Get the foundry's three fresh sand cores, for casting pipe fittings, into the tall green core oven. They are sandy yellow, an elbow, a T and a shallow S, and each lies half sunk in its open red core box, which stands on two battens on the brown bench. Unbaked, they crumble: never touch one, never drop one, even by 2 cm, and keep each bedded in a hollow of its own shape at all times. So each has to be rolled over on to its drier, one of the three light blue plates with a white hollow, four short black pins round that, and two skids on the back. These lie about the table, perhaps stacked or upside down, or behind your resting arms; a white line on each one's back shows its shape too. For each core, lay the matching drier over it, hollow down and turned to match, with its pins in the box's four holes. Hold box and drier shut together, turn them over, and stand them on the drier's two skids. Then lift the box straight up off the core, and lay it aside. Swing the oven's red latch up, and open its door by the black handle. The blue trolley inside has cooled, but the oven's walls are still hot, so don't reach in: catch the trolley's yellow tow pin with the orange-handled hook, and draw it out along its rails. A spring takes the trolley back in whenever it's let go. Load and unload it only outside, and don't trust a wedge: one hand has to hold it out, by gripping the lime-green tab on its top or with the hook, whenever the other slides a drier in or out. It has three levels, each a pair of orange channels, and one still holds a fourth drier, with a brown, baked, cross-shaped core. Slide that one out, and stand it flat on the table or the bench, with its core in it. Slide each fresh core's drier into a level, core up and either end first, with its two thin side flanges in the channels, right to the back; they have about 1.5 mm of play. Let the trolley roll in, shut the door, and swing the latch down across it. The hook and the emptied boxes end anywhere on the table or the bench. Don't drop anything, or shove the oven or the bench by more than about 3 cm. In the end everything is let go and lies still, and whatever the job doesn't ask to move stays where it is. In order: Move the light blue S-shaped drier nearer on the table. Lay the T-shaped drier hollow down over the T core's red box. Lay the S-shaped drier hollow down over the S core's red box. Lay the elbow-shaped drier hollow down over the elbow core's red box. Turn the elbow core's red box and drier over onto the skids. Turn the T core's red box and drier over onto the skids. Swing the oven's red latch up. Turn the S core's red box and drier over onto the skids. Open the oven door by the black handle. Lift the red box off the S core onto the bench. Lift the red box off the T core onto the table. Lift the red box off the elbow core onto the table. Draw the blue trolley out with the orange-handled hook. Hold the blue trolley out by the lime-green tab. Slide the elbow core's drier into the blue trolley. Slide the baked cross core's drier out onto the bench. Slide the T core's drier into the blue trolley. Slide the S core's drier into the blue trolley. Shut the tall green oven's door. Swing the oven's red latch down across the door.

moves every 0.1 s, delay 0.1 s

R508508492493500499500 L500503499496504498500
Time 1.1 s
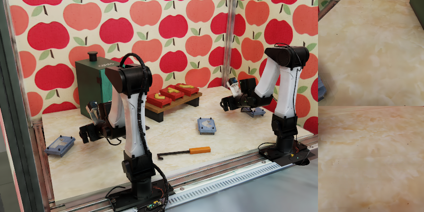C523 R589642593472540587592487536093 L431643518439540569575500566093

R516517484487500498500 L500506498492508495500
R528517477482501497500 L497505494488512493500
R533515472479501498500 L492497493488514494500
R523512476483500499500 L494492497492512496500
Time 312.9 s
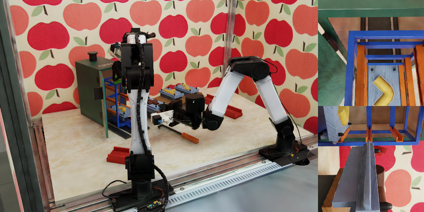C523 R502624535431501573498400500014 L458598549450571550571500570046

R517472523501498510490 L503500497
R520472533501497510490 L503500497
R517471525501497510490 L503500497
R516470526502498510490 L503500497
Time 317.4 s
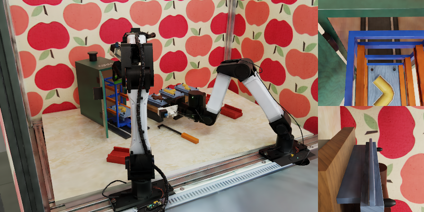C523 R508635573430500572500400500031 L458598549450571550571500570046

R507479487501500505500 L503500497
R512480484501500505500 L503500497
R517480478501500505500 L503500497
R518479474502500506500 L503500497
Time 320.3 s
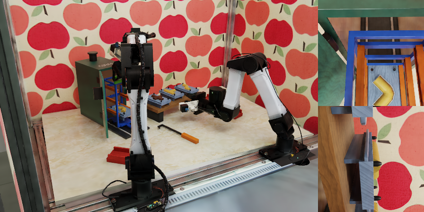C523 R534634585436500577500400500035 L458598549450571550571500570046

R495499498 L503500497
R497500498 L503500497
L503499497
L503500497
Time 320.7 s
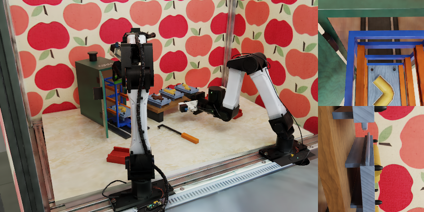C523 R533634585435501576499400500035 L458598549450571550571500570046

L503500497
L503499497
L503500497
L503500497
L503500497
R496498504501501500500 L503500497
R493498508 L503500497
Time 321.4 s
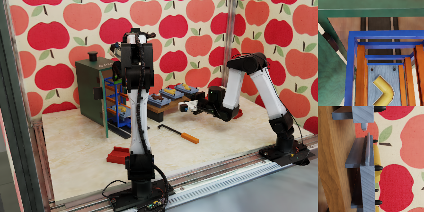C523 R532634585435501576500400501035 L458598549450571550571500570046

R492499509 L503500497
R494504508 L503500497
R495507507499501497500 L503500497
R495507507499501497500 L503500497
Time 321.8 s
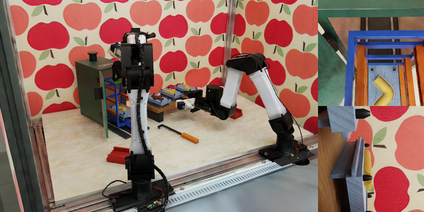C523 R530631588435498576502400499035 L458598549450571550571500570046

R497506505 L503500497
R497505505 L503500497
R497505506500501498500 L503500497
R496504506 L503500497
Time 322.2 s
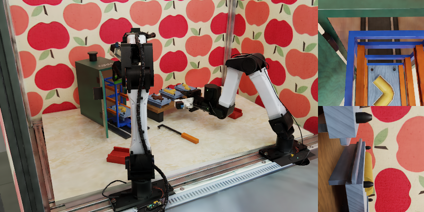C523 R528631589435499576501400499035 L458598549450571550571500570046

R498505504 L503500497
R500506502 L503500497
R501506501 L503500497
R501505501 L503500497
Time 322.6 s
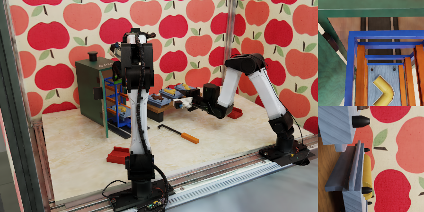C523 R527631590435498576502400499035 L458598549450571550571500570046

R501505501 L503500497
R501505501 L503500497
R501503501 L503500497
L503500497
L503500497
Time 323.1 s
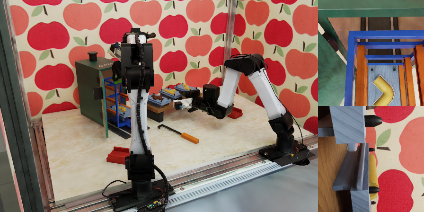C523 R527633590435500576500400500035 L458598549450571550571500570046

L503500497
L503500497
R500500502 L503500497
R500501503 L503500497
R498502504 L503500497
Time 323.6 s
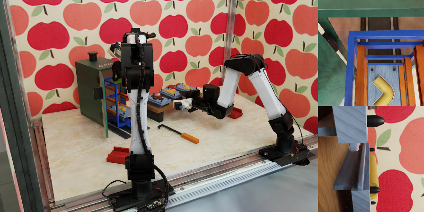C523 R527633590435500576500400499035 L458598549450571550571500570046

R498503505 L503500497
R497502506 L503500497
R497501506 L503500497
R495497507 L503500497
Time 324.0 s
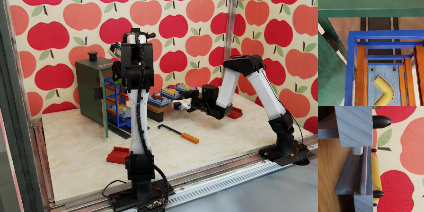C523 R526633591435499576500400499035 L458598549450571550571500570046

R494495508 L503500497
R496496506 L503500497
R498498504 L503500497
L503500497
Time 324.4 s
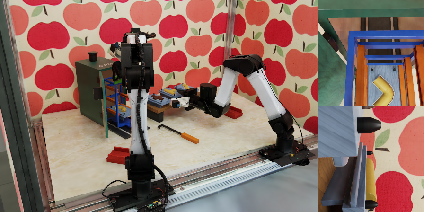C523 R524632593435499576500400499035 L458598549450571550571500570046

L503500497
L503500497
R500498500 L503500497
R499497500 L503500497
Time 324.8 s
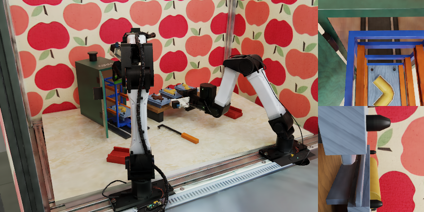C523 R524633593435500576499400500035 L458598549450571550571500570046

R499497500 L503500497
R499497500 L503500497
R499498500 L503500497
L503500497
L503500497
L503500497
L503500497
R501497500501500502488 L503500497
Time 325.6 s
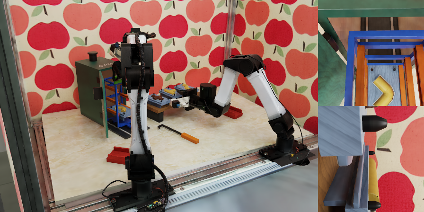C523 R524632594435500576500400499035 L458598549450571550571500570046

R501495499502500504488 L503500497
R501497499501500504486 L503500497
R501498499501500504492 L503500497
R501498500501500504491 L503500497
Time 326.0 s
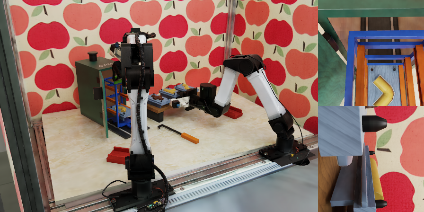C523 R524632594435500576500400499018 L458598549450571550571500570046

R501499500501500504495 L503500497
R500498499501500504494 L503500497
R501498500501500504494 L503500497
R502495499501500503493 L503500497
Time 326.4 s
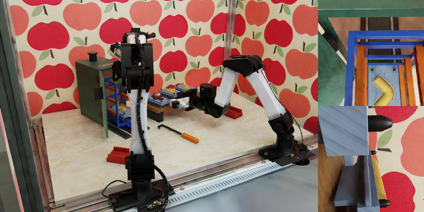C523 R524633594435500576500400499015 L458598549450571550571500570046

R503491498 L503500497
R503489498500500502490 L503500497
R503487498 L503500497
R503482498499501501490 L503500497
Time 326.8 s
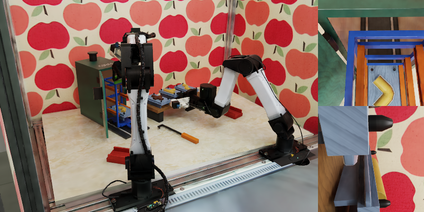C523 R524633594435500576500400499014 L458598549450571550571500570046

R504478498499502501490 L503500497
R504464495500502503490 L503500497
R505453493502502505490 L503500497
R508446481503503507490 L503500497
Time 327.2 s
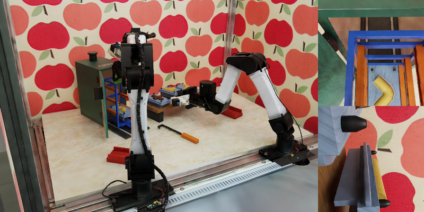C523 R524629594435503576497400501014 L458598549450571550571500570046

R512445470504503508490 L503500497
R511457459503502506490 L503499497
R509467456502502505490 L503500497
R508477467501503504490 L503500497
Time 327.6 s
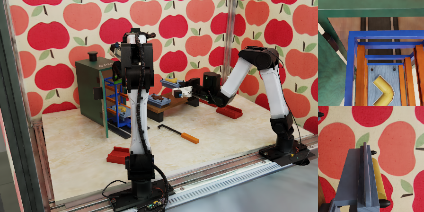C523 R526616584435498576501400498014 L458598549450571550571500570046

R507483472500503504490 L503500497
R505484475501503504490 L503500497
R505486478501503504490 L503500497
R504485481501502504490 L503500497
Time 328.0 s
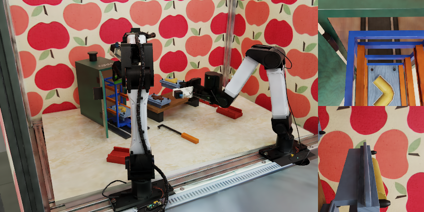C523 R525613575434499575501400499014 L458598549450571550571500570046

R505485485501503505490 L503500497
R506486486501504505490 L503500497
R503487476501504505490 L503500497
R500487467501504504490 L503500497
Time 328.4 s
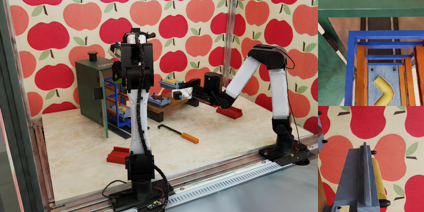C523 R524612569434499575501400499014 L458598549450571550571500570046

R495488461500504504490 L503500497
R492489462500504504490 L503500497
R494491471500505504490 L503500497
R494491473500506504490 L503500497
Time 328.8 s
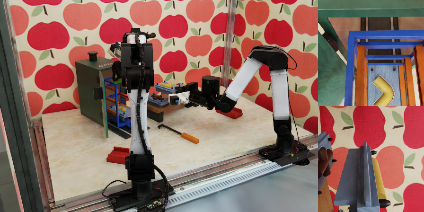C523 R519613557433499574500400500014 L458598549450571550571500570046

R492490471500506505490 L503500497
R491492472500505504490 L503500497
R489495470500504504490 L503500497
R488496470500504505490 L503500497
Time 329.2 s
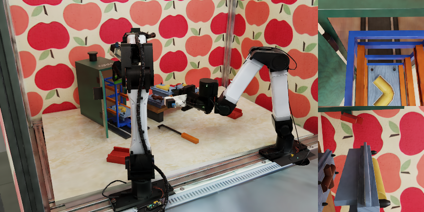C523 R515611545433499574502400500014 L458598549450571550571500570046

R489495473500504505490 L503499497
R486496472500503505490 L503500497
R484497472500503506490 L503500497
R485498475499503506490 L503500497
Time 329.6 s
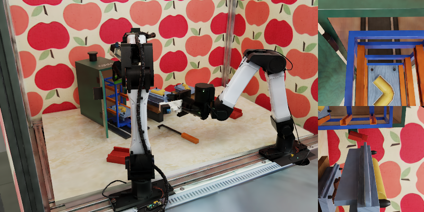C523 R510613536432499574501400500014 L458598549450571550571500570046

R482506476499502504490 L503500497
R481511479499501502490 L503500497
R484509485 L503500497
R484511487500501501490 L503500497
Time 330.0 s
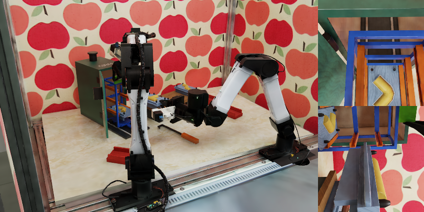C523 R502617527431499573501400500014 L458598549450571550571500570046

R485511489500501501490 L503500497
R485511490500500501490 L503500497
R490508492 L503500497
R491505496 L503500497
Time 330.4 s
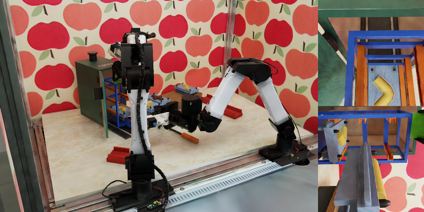C523 R496622524431501572499400499014 L458598549450571550571500570046

R490502498 L503500497
R490502500 L503500497
R492504501 L503500497
R495503501 L503500497
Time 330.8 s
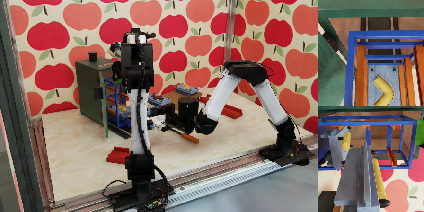C523 R493624524430500572499400499014 L458598549450571550571500570046

R495501501 L503500497
R495500503 L503500497
R494500505 L503500497
R494501506 L503500497
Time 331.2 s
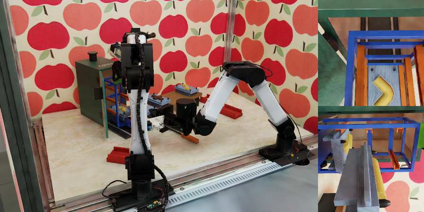C523 R492624524431500572499400500014 L458598549450571550571500570046

R496501504 L503500497
R497500501 L503500497
R498500499 L503500497
R498500499 L503500497
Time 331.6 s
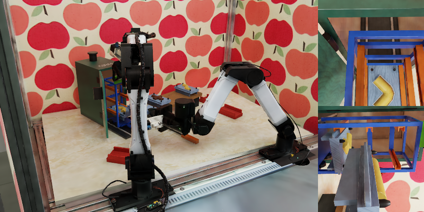C523 R491625525431500572499400500014 L458598549450571550571500570046

R498500499 L503500497
R498500499 L503500497
L503500497
L503500497
L503500497
R500497499 L503500497
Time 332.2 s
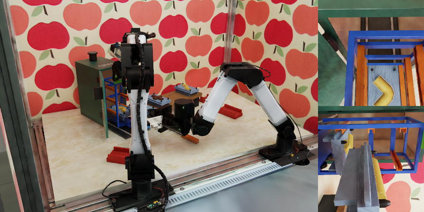C523 R490625525431500572499400500014 L458598549450571550571500570046

R500497499 L503500497
R500497499 L503500497
R500498500 L503500497
R500498500 L503500497
L503500497
L503500497
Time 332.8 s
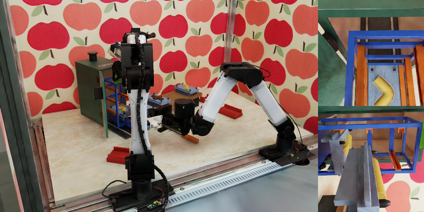C523 R490625525431500572500400500014 L458598549450571550571500570046

L503500497
L503500497
L503500497
R497499502501500499490 L503500497
R494499503 L503500497
R492499504502499500490 L503500497
R493501506503499499490 L503500497
